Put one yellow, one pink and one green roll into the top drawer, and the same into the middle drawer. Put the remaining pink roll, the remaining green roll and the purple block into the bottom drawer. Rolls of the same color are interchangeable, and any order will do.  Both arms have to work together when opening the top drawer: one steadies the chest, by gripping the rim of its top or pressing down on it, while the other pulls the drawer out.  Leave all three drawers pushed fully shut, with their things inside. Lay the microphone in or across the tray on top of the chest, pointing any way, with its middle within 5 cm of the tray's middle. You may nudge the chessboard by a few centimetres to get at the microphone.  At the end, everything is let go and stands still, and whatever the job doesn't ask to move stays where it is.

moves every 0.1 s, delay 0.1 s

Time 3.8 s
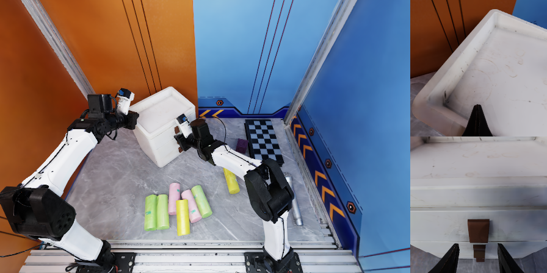C550 R468654382434541564570501571046 L427630389527553580595501467000

R495492505502500502500 L497521492495498500500
R499497502 L497521492494498500500
L497521492493498500500
L497521491493498500500
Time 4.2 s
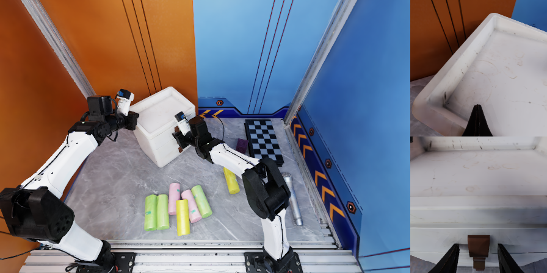C550 R466651383434538564570501572046 L427630389527550582594502467000

L497521491493498500500
L497521491493498500500
L497520492492498500500
L497519493492498500500
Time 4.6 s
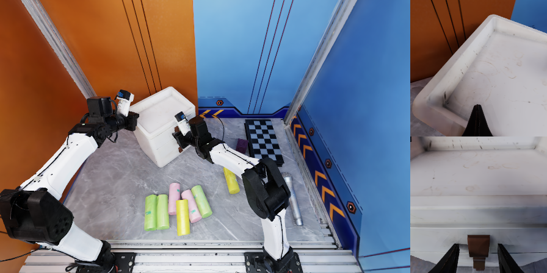C550 R466652383434539564570501572046 L427630389528549583594503467000

L497520493491499500500
L497519494492499500500
L498519494492499501500
L499519494492499501500
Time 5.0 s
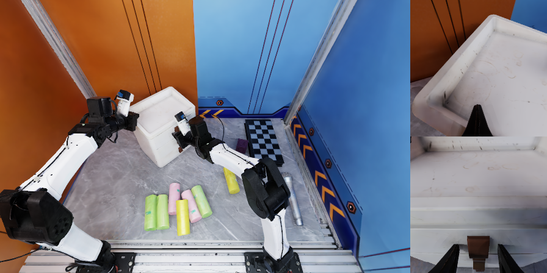C550 R466651384434538564570501572046 L427630389528549583594502467000

L498518494492499501500
R500501500500500500460 L497518494492499501500
R501501499500500500460 L497519494492499501500
R501501499500500500475 L498519494492499501500
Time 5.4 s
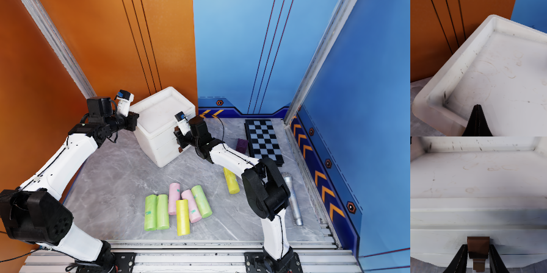C550 R466651384434538565570501571023 L427630389528549583594502467000

R500501499500500500482 L498518494492499501500
R507506490497499497482 L498518494492499501500
R513511482493498493482 L497519494492499501500
R525512469490497490490 L497519494492499501500
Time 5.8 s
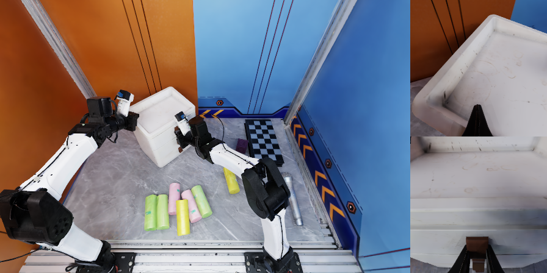C550 R466651384434537565570501571020 L427630389528549583594502467000

R535512457486496487490 L497519494492499501500
R542512449484496485490 L498518494492499501500
R544512446483496485490 L498519494492499501500
R544511445483496485490 L497518494492499501500
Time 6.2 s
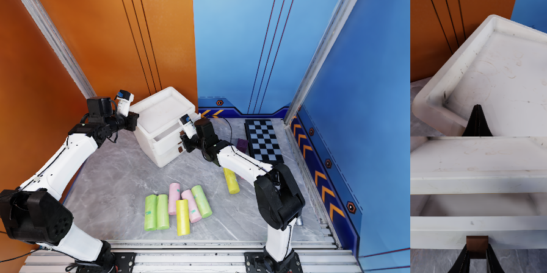C550 R475651375437547562570501571020 L427630389528549583594502467000

R544509445484496486490 L497519494492499501500
R541508449485496487490 L497518494492499501500
R539507452486496489490 L498518494492499501500
R533506458488496490490 L498518494492499500500
